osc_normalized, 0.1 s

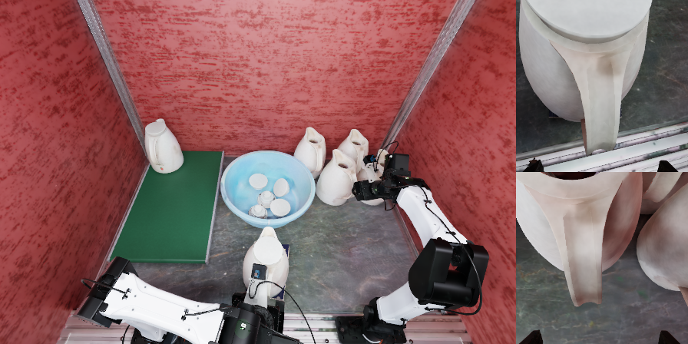R 409 -351 187, 60 3 -80, 16 -98 8, 67. L 42 29 198, 63 -26 -73, -22 -96 15, 68. Camera -125 66 867, 67 -3 -74, -2 -100 3

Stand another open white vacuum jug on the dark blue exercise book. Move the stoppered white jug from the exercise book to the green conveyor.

[0.000, 0.000, 0.000, 0.000, 0.000, 0.000, -0.52, 0.001, 0.003, -0.001, 0.000, 0.000, 0.000, -0.52]
